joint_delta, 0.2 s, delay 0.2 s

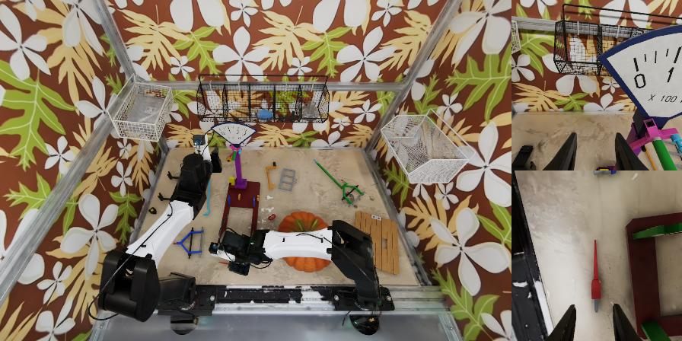R joints 76 116 82 -35 0 -2, 111 139 54, 7 33 -94, 98 -21 -1, 34. L joints -13 74 52 16 -8 -7, 432 229 317, 99 -9 -13, -8 -99 9, 36. Camera -118 66 881, 63 0 -78, 0 -100 0

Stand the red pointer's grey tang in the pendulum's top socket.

R496516492522500495501 L500500500500500500501
